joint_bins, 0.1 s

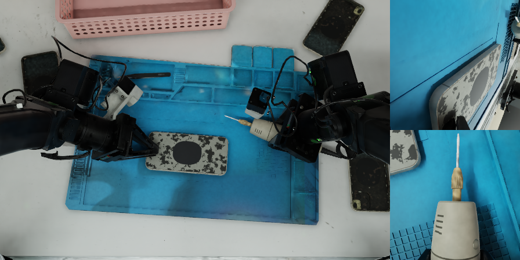R joints 15 92 43 -24 -21 -49, 270 -159 27, 17 42 -89, 93 -37 0, 35. L joints -21 107 42 -8 52 -23, 243 71 21, -10 -80 -59, -6 -58 81, 0. Camera -5 -6 859, 32 0 -95, 0 -100 0

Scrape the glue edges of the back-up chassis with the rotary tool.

128 128 128 128 128 128 0 128 128 128 128 128 128 0
